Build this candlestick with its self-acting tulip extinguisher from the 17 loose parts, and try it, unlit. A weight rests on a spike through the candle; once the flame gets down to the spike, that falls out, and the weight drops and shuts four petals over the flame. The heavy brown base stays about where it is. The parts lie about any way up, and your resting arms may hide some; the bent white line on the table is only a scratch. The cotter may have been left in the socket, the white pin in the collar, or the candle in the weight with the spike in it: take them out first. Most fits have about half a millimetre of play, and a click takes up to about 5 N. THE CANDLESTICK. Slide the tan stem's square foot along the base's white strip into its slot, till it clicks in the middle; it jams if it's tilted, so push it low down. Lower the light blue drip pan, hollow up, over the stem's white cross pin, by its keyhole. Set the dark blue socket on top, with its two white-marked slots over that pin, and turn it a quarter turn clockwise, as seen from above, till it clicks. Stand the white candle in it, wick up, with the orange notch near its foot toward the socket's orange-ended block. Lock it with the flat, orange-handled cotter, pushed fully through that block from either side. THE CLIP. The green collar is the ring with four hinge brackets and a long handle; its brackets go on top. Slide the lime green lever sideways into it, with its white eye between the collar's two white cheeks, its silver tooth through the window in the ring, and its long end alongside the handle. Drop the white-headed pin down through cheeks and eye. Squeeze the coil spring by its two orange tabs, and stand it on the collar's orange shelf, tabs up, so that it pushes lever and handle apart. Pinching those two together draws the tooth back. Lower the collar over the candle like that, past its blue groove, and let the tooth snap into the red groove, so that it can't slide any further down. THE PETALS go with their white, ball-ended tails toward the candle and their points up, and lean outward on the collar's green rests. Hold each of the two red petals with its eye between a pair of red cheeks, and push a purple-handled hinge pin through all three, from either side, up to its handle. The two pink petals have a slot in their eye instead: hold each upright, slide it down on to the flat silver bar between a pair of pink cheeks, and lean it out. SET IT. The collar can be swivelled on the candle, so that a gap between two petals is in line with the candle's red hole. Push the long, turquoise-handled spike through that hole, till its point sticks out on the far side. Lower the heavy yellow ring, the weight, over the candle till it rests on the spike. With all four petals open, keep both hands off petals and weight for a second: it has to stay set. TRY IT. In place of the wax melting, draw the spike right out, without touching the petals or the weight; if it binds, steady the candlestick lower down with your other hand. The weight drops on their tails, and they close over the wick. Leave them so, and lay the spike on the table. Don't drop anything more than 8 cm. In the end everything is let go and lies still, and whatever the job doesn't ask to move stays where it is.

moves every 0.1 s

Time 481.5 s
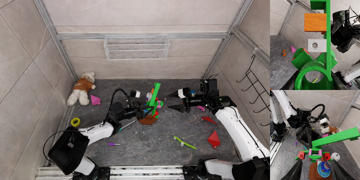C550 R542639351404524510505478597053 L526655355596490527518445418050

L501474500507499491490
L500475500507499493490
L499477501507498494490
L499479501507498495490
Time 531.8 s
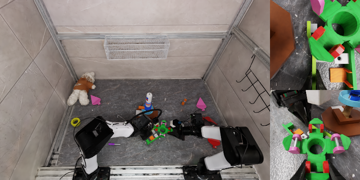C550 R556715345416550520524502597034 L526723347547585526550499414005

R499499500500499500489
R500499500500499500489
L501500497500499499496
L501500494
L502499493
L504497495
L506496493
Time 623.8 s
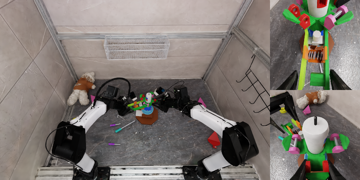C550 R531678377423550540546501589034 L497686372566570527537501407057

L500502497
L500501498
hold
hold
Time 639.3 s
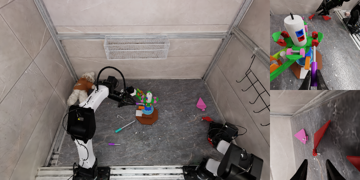C550 R631712355523556579497582443034 L504676373587549491490499400010

R497500503501497501500
R498499503
R500498502
R501498501
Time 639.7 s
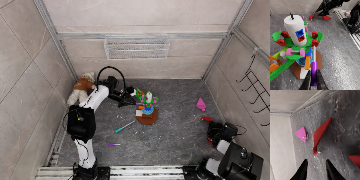C550 R630712356521556580497582443034 L504676373587549491490499400010

hold
hold
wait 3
R502503508
R502506514501499499500
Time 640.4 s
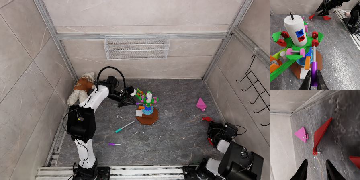C550 R630713356521556580497582443034 L504676373587549491490499400010

R503507518
R502503518503499498500
R504498517504500498500
R504497515504501498500
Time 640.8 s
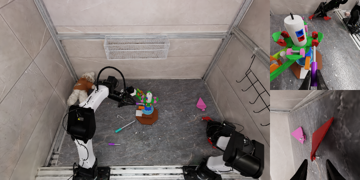C550 R631716360519557580499582443034 L504676373587549491490499400010

R503497511503502499500
R502499509
R502501509
R503503509
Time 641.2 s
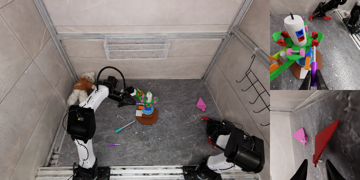C550 R631716363519555581500583444034 L504676373587549491490499400010

R502503509
R502501507
R500499505
R500499503
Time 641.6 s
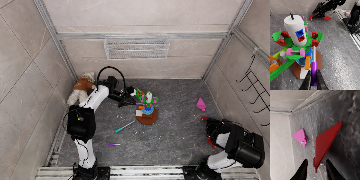C550 R632717364520555581500583444034 L504676373587549491490499400010

hold
hold
hold
hold
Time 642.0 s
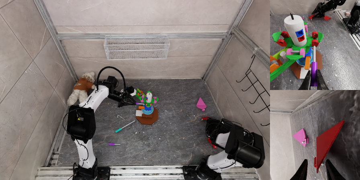C550 R632717365520554581499583445034 L504676373587548491490499400010

hold
hold
hold
hold
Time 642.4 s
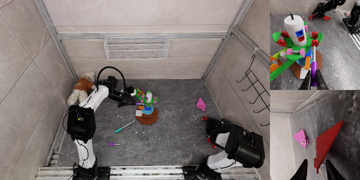C550 R632717365521555581498583445034 L504676373587548491490499400010

R499500500500499500467
R499500500500499500467
R499500500500499500487
hold
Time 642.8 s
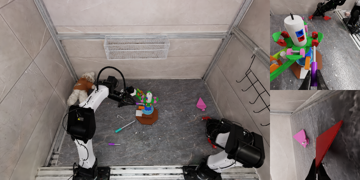C550 R632717365521554581498583445003 L504676373587548491491499400010

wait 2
R499489499
R499478499
R491464500502494494498
R483457499505489490498
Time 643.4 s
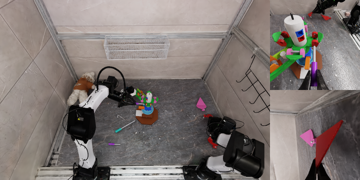C550 R632708366522550584502586448003 L504676373587548491491499400010

R474463497505485487498
R470469497504482486498
R469473496504481485498
R468474496504480484498
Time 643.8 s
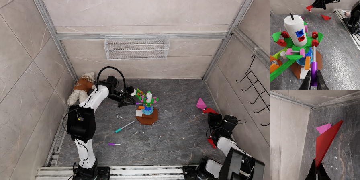C550 R625694367515539591523588459003 L504676373587548491491499400010

R468473496504480484498
R467472496505480483498
R468470497506480483498
R469465499507480482498
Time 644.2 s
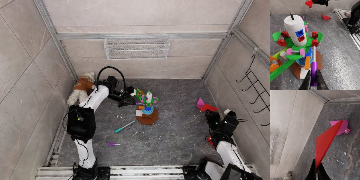C550 R616684366503530595544585471003 L504676373587548491491499400010

R470462500508480482498
R470460501508479482498
R469461500508479482498
R468462499508479481498
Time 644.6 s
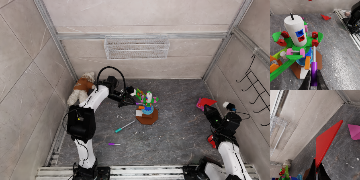C550 R608671367490522597562578489003 L504676373587548491491499400010

R467464498509479481498
R467465497510480481498
R467472497511481482498
R466477497513481482498
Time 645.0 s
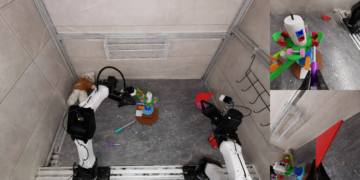C550 R599662368474516595574566509003 L504676373587548491491499400010

R466485496515482483498
R466486497518483483498
R465491497520484483498
R466497497520485483498
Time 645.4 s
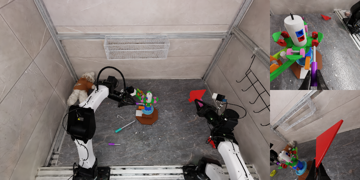C550 R588659368460506591580551532003 L504676373587548491491499400010

R467497497521485484498
R468494496522486484498
R468494496523486484498
R467493495523485484498
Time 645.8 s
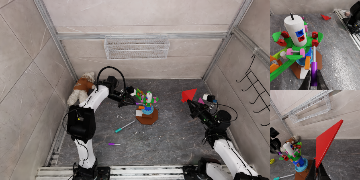C550 R578660368447499585579534551003 L504676373587548491491499400010

R468491494524485484498
R468492493524485484498
R467494492524486484498
R467496492523486484498
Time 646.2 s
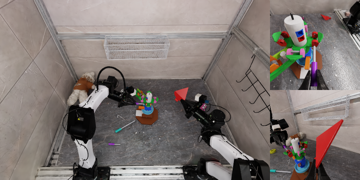C550 R569659368435492576574514565003 L504676373587548491491499400010

R467496492523486484498
R468496492522486484498
R468494493523485484498
R469491494524485485498
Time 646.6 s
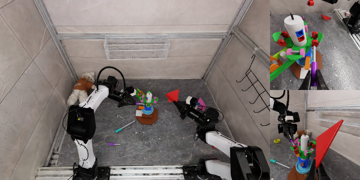C550 R559661367423491563564492577003 L504676373587548491491499400010

R469491495524485485498
R468494494523485485498
R468495494522485485498
R468497495521486485498
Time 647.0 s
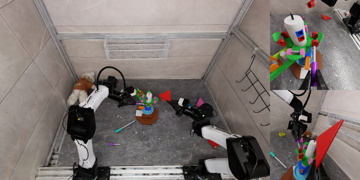C550 R547658366412490546546463581003 L504676373587548491491499400010

R469501495520486485498
R469505496518486484498
R470508496517486484498
R470509496516486484498
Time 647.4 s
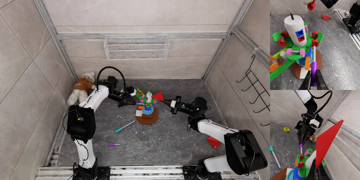C550 R537656365405495531528440575003 L504676373587549491491499400010

R480511497510490488498
R482513497508490489498
R483514497507491489498
R481512496507490489498
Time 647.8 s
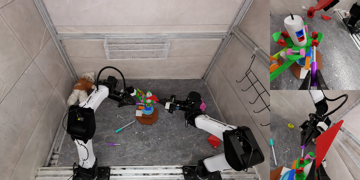C550 R531657366402501522514429568003 L504676373587549491491499400010

R487510496504493492498
R493514496501495494498
R496517496499497496498
R496517497498497497498
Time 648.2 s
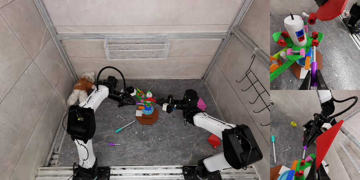C550 R528659365402505518508424565003 L504676373587549491491499400010

R496516496498497497498
R497516496498497497498
R497516496498497498498
R498514495497497498498
